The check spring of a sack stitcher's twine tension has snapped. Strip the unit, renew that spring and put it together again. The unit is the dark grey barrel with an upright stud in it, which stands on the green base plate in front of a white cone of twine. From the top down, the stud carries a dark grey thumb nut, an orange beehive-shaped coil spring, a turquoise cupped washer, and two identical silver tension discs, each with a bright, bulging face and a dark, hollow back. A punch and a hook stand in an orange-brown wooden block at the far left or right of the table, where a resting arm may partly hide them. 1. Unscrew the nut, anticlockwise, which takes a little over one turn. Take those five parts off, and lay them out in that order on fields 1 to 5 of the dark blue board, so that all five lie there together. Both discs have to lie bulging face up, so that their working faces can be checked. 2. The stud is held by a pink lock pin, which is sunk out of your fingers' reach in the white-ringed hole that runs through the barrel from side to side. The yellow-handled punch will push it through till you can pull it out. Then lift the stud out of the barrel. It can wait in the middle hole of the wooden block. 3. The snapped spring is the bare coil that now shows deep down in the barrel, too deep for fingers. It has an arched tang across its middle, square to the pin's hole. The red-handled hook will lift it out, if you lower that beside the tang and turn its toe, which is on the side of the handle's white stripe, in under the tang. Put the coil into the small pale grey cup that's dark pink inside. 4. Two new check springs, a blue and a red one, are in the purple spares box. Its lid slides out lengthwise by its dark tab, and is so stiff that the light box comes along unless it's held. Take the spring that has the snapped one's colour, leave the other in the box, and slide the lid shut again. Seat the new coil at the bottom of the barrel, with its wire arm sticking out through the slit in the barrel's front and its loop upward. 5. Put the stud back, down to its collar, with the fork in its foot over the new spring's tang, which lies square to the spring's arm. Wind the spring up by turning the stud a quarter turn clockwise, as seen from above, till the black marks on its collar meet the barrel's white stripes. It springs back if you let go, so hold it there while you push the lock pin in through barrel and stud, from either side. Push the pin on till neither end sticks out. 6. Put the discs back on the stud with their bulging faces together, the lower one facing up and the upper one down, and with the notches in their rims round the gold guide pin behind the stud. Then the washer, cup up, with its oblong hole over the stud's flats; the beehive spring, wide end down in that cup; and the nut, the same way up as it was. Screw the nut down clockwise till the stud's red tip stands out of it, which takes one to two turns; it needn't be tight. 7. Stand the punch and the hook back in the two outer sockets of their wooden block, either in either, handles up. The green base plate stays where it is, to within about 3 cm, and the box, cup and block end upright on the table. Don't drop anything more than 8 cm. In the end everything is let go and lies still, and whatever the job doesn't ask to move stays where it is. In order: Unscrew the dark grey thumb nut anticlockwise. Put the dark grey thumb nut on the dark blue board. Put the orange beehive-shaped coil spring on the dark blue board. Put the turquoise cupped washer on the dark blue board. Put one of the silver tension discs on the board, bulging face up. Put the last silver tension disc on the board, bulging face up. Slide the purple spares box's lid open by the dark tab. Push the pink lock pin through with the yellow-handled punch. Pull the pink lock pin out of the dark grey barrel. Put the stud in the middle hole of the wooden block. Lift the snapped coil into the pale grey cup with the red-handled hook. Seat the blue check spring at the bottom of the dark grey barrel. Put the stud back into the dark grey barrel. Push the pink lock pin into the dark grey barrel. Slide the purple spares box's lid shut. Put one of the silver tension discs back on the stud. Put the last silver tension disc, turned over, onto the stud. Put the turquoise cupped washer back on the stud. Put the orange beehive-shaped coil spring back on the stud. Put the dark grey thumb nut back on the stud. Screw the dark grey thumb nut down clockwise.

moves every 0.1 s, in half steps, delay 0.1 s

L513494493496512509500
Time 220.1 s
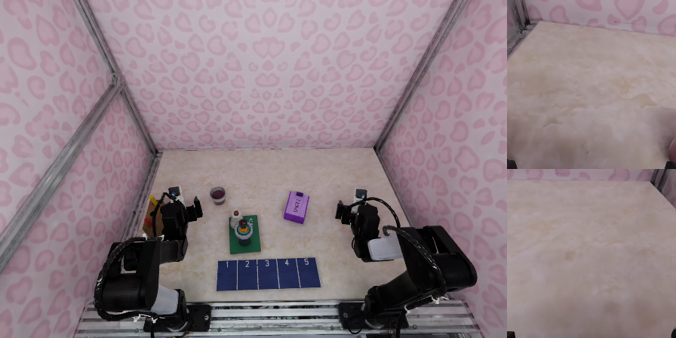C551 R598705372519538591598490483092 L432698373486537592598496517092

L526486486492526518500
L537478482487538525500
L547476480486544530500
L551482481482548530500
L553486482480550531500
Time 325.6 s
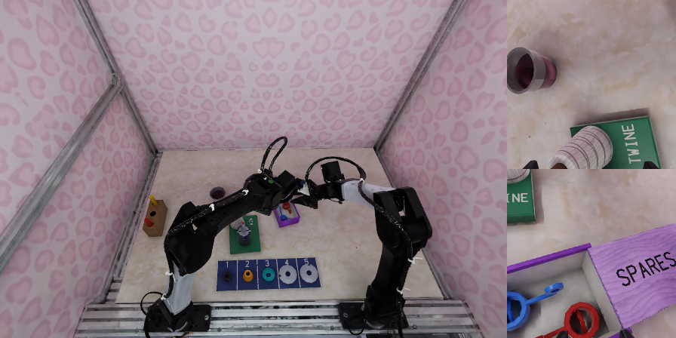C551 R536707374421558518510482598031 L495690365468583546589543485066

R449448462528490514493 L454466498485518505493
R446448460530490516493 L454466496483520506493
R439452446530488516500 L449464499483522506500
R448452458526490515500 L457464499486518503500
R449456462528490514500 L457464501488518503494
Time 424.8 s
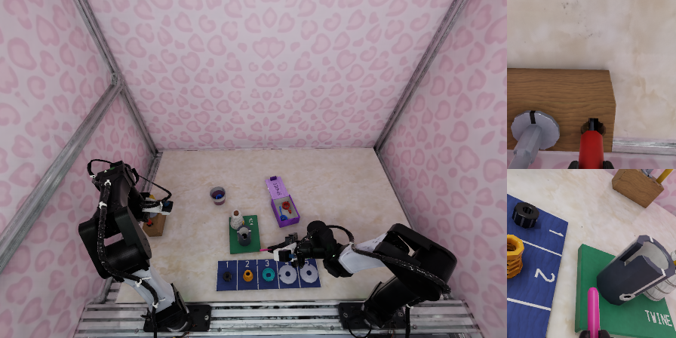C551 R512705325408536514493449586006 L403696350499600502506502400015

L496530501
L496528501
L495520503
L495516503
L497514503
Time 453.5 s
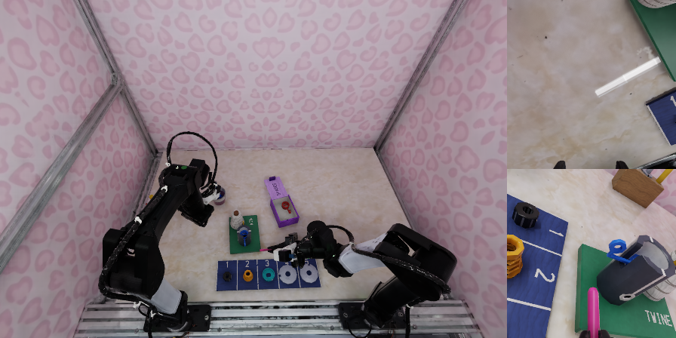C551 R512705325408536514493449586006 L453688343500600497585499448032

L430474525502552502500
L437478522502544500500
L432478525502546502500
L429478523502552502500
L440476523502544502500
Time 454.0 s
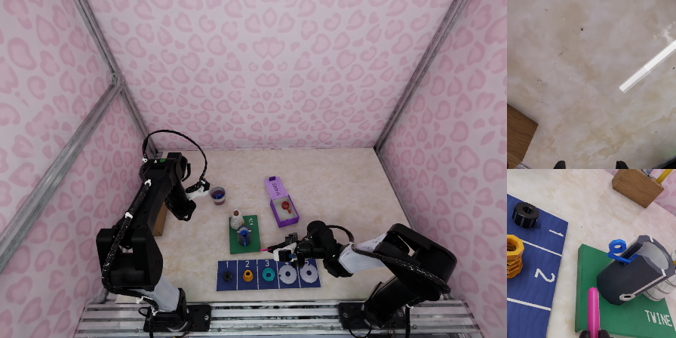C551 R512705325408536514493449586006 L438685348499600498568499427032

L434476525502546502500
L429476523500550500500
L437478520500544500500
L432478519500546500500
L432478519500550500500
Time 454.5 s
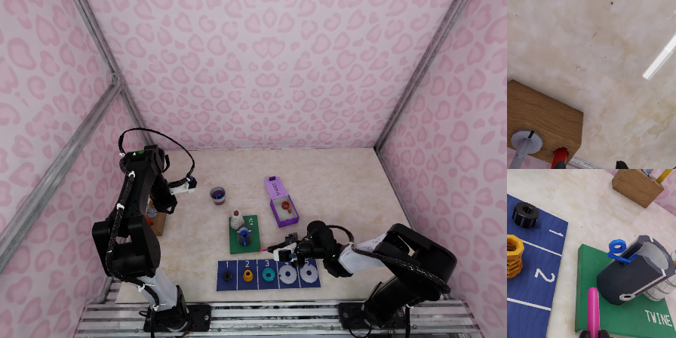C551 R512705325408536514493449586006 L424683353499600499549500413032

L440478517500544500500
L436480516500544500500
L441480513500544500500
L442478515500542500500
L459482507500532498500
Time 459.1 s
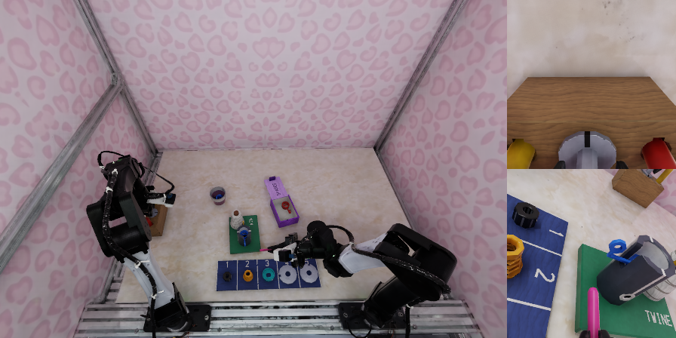C551 R512705325408536514493449586006 L402702360501600498504498400032

L501498506
L501498506
L503498505
L503498505
L503498503
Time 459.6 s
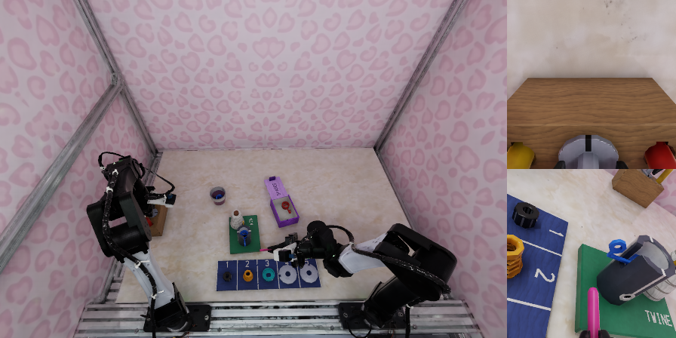C551 R512705325408536514493449586006 L401703361500600499504499400032

L500496502
L498494500
L498492500
L500492500
L500492500
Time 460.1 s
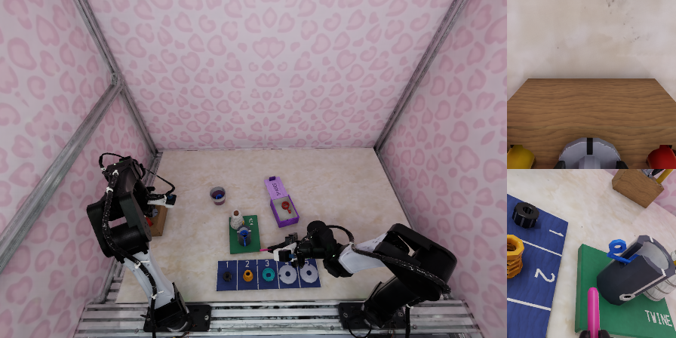C551 R512705325408536514493449586006 L401703361500600500505500400032

hold
hold
hold
hold
L500500498498500500468
L500500498498500500468
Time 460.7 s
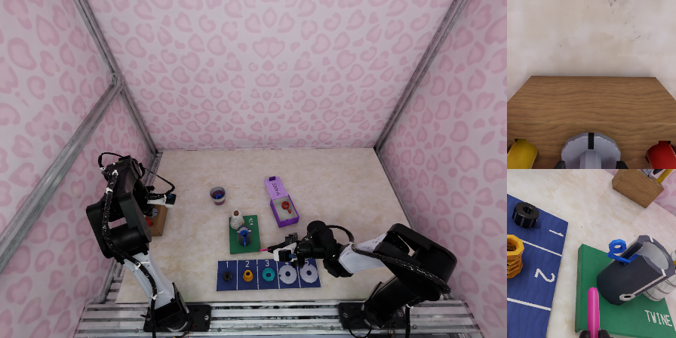C551 R512705325408536514493449586006 L401702361500600501505501400022

L500500500498500500488
L500500498498500500489
L500500498498500500488
L501488496
L503476493496500499490
L503460495
L503448495
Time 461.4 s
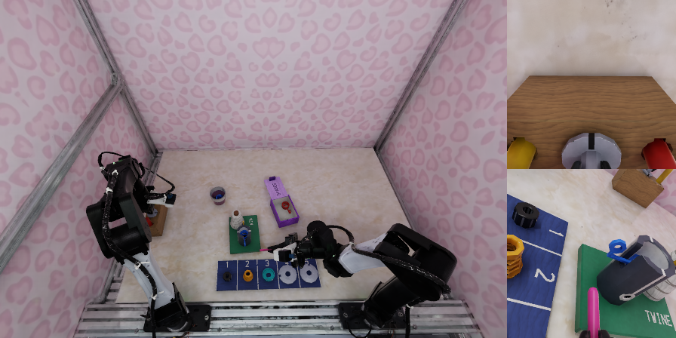C551 R512705325408536514493449586006 L402700361500600500505500400012

L503444493
L502442491
L503440493
L501438496500500500490
L507436494502496500490
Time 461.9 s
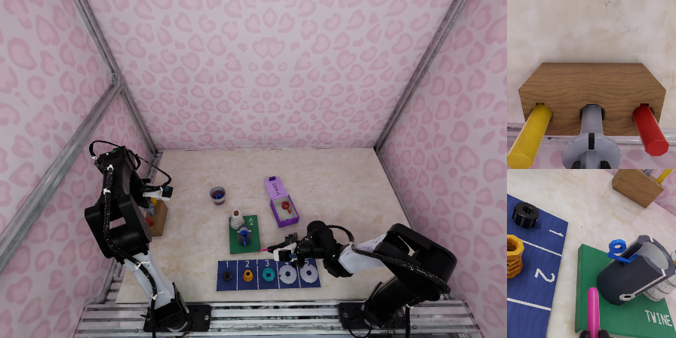C551 R512705325408536514493449586006 L401690361499600500505500400012

L513434493502492500490
L536430486504482501490
L555426482506472501490
L576442473506462499490
L584460474506452499490
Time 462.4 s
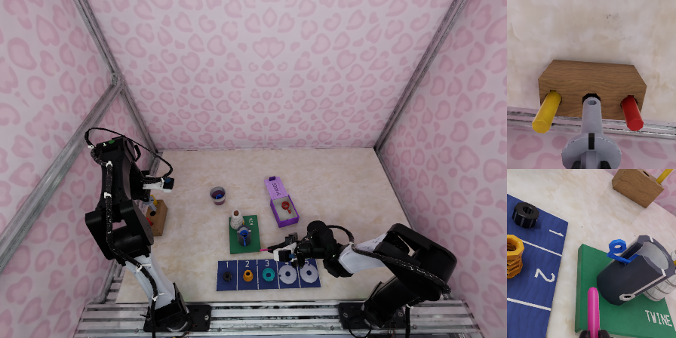C551 R512705325408536514493449586006 L407678360498600503513503401012

L561482479503458497490
L561498479499454496490
L564502482499450496490
L550502485501458496490
L560496485503458497490
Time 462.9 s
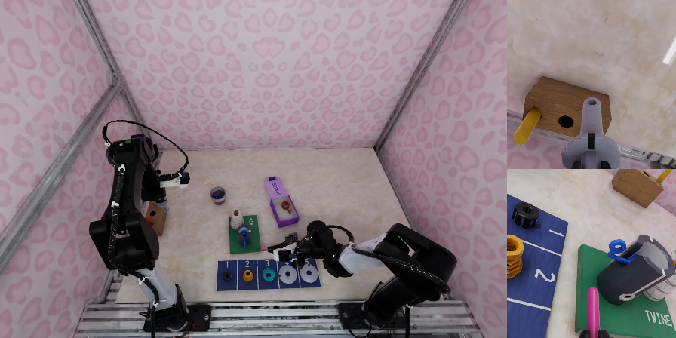C551 R512705325408536514493449586006 L422674356498600503536503407012

L564492484505452497490
L551496489505458497490
L559496489505456495490
L565498488505450495490
L551500491503458495490
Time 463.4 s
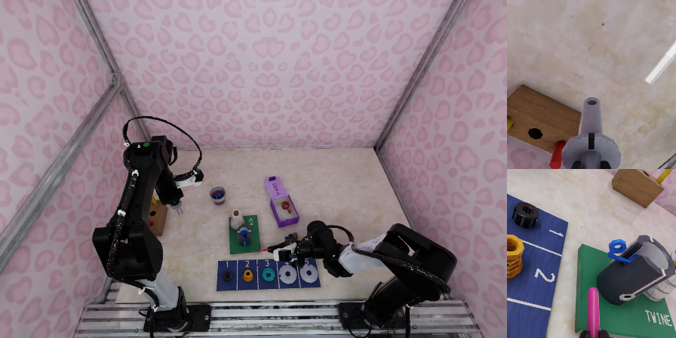C551 R512705325408536514493449586006 L435673353498600503556504417012

L561496491503456495490
L565496490505450495490
L553498491503458495490
L561498487503456495490
L565496488503450495490
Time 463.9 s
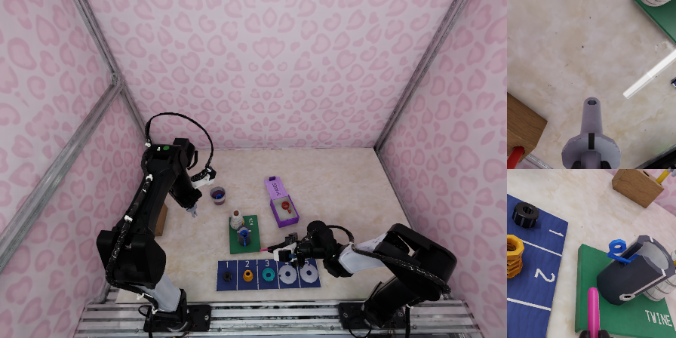C551 R512705325408536514493449586006 L449672350499600504574503433012

L551498491503456495490
L561498487501456496490
L565496486501450494490
L551496489501456496490
L561494489503454495490
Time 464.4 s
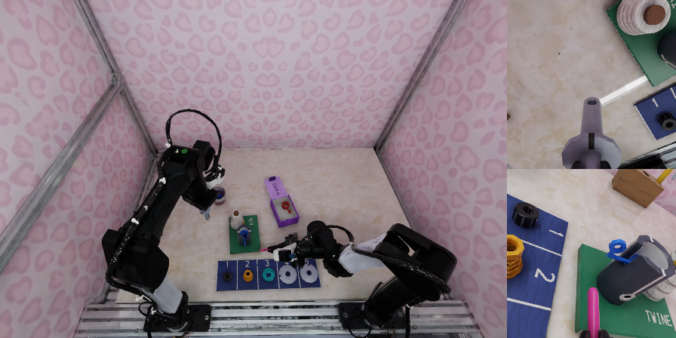C551 R512705325408536514493449586006 L461672346500600504587502451012

L566492492503450493490
L554492496503458493490
L563492497503456493490
L571496497501450494490
L559498499501458496490
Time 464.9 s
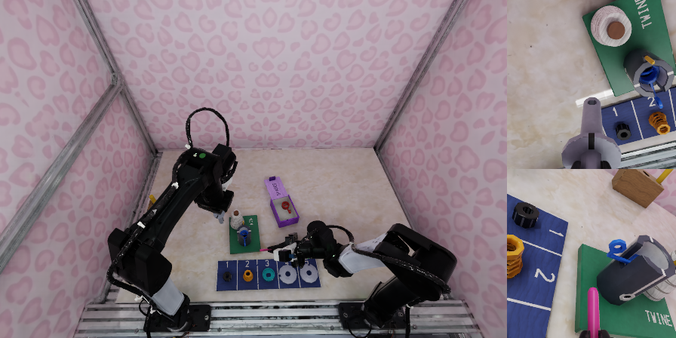C551 R512705325408536514493449586006 L473670342501600504596500472012

L566506500499456496490
L561510499497454497490
L558512502497458497490
L548522504496466499490
L536530506496472501490
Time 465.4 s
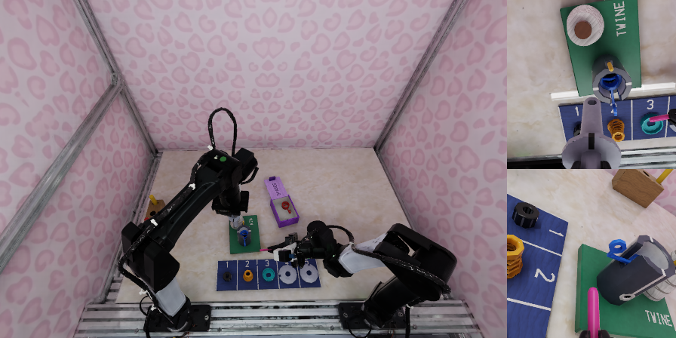C551 R512705325408536514493449586006 L486671339501600503600499496012

L529532510496478501490
L527532511498482500490
L523530511498486500490
L521532510498488500490
L516528509498492500490
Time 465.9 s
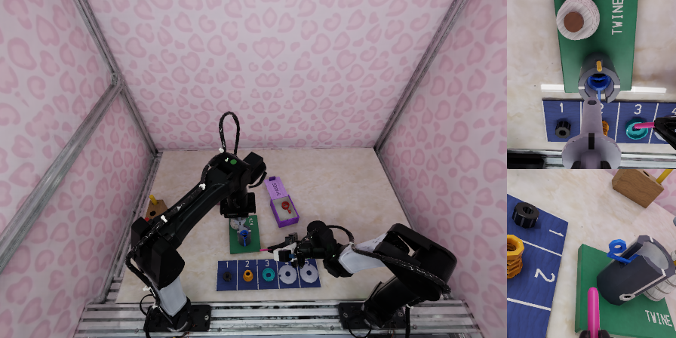C551 R512705325408536514493449586006 L489674339500600501600500506012

L514528509
L513528512
L511530512
L510532510
L510528510
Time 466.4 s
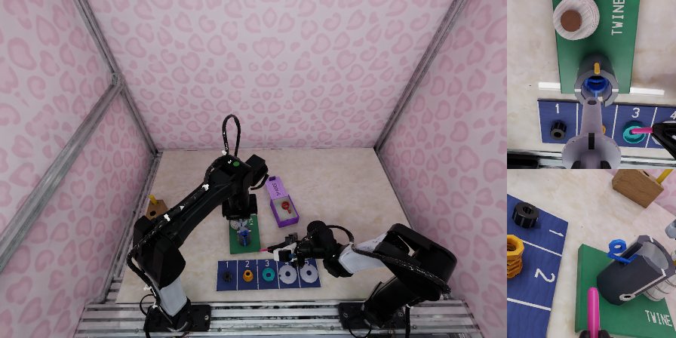C551 R512705325408536514493449586006 L490677339500600500600500509012

L508522510
L508516510
L508516510
L508516509
L508516509
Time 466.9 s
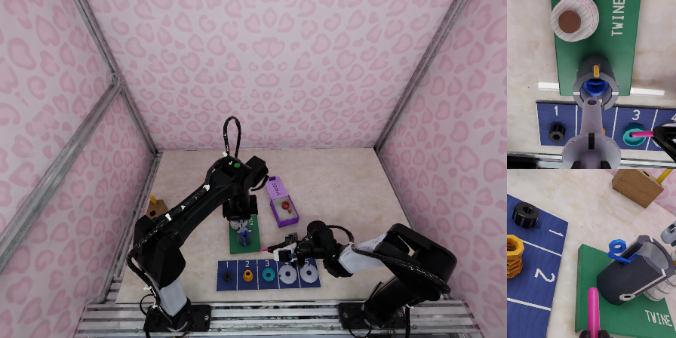C551 R512705325408536514493449586006 L490678339500600500600500509012

L506514507
L505510505
L503504503
hold
hold
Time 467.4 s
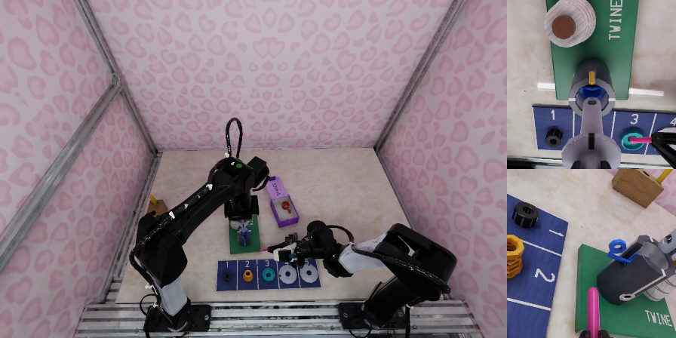C551 R512705325408536514493449586006 L491680340500600500600500509012

hold
L500506500
L500512500
L502520500
L502522502
L503518503
L503516503
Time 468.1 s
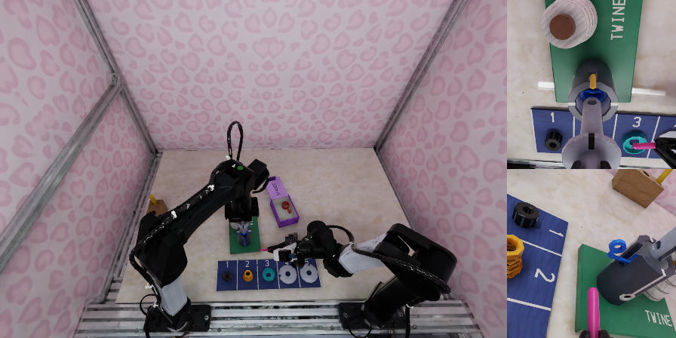C551 R512705325408536514493449586006 L491683340499600499600501509012

L502516502
L500514502
L500512500
L500508500
L500504500
